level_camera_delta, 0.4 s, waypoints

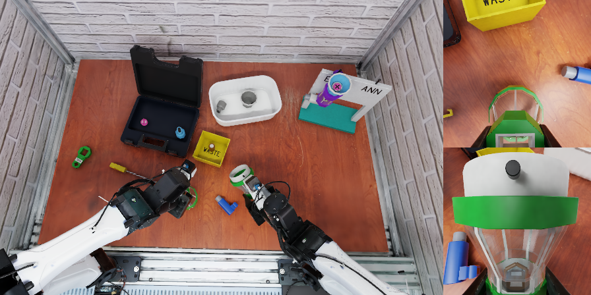R 100 828 155, -42 65 63, 79 -7 60, 44. L -113 817 148, 26 91 32, 84 -5 -54, 43. Camera 911, 1 94 34, 100 -1 0

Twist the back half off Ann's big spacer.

R500500500500500500456 L497516511503497505457
